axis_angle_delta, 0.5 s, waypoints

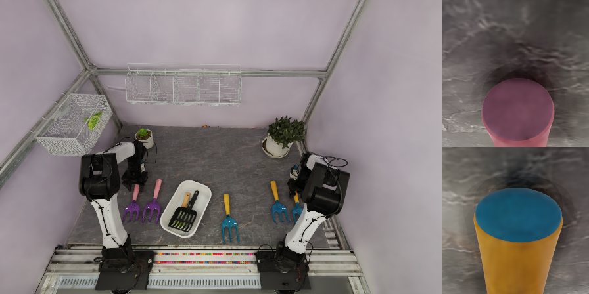R 275 -430 24, -20 1 -98, -1 -100 -1, 51. L 303 352 29, -36 15 -92, -1 -99 -16, 51. Camera -120 -46 889, 63 -2 -78, 0 -100 2

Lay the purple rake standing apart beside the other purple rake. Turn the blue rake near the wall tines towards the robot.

right position: 0.9 -0.1 8.2; rotation: -0.27 -0.95 -0.17 0.9; gripper: 5.2
left position: 1.1 -1.3 7.9; rotation: -0.17 -0.98 0.11 8.8; gripper: 5.2
